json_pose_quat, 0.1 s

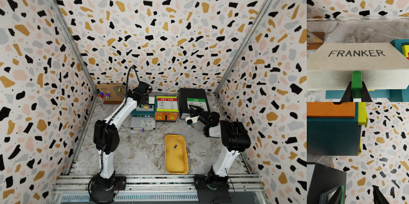R 454 -229 151, 76 65 -1, 1 0 100, 46. L 491 121 203, 62 -3 -78, -3 -100 2, 12. Camera -100 59 905, 63 -2 -78, -1 -100 2
{"right": {"position": [0.454, -0.229, 0.151], "rotation": [0.294, 0.296, 0.644, 0.641], "gripper": 0.046}, "left": {"position": [0.491, 0.121, 0.203], "rotation": [0.013, 0.944, -0.009, 0.330], "gripper": 0.012}}

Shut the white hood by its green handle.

{"left": {"position": [0.470, 0.122, 0.179], "rotation": [0.010, 0.958, -0.010, 0.286], "gripper": 0.009}}
